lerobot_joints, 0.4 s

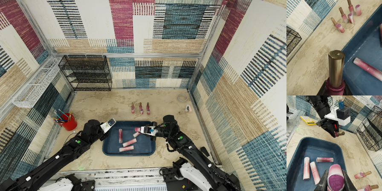R joints 23 47 33 -8 -43 -43, 211 -92 233, 35 89 -28, 88 -22 42, 24. L joints -37 65 42 -14 -6 33, 295 114 171, 70 -38 -60, -70 -53 -48, 24. Camera -116 -48 911, 65 -10 -75, -14 -99 2
{"right_j1.pos": 23.5, "right_j2.pos": 47.1, "right_j3.pos": 33.0, "right_j4.pos": -8.2, "right_j5.pos": -42.9, "right_j6.pos": -42.8, "right_grip.pos": 25, "left_j1.pos": -36.5, "left_j2.pos": 64.6, "left_j3.pos": 41.9, "left_j4.pos": -13.9, "left_j5.pos": -6.4, "left_j6.pos": 32.8, "left_grip.pos": 26}

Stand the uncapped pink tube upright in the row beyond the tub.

{"right_j1.pos": 22.2, "right_j2.pos": 49.9, "right_j3.pos": 37.0, "right_j4.pos": -15.1, "right_j5.pos": -32.5, "right_j6.pos": -34.7, "right_grip.pos": 0, "left_j1.pos": -25.3, "left_j2.pos": 80.9, "left_j3.pos": 52.8, "left_j4.pos": -6.1, "left_j5.pos": 20.8, "left_j6.pos": 36.1, "left_grip.pos": 0}
